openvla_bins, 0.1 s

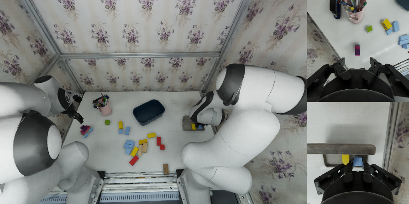R 353 181 976, -1 64 77, 100 0 1, 27. L -487 109 818, -1 64 77, 89 36 -29, 85. Camera 895, 1 -64 -77

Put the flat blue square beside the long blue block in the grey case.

128 129 129 128 128 128 12 128 128 128 128 128 128 255
